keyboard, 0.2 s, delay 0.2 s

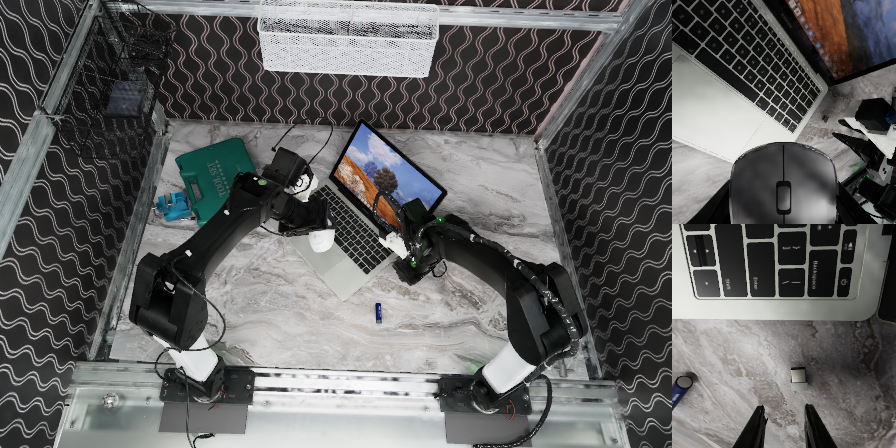R 194 940 369, -12 99 3, 76 7 65, 27. L -13 828 437, 56 82 10, 83 -55 -8, 57. Camera 989, 2 88 47, 100 -2 0

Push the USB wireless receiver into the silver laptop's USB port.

R> a1 L> d2 f29 w20 i1 e1 j6 x10
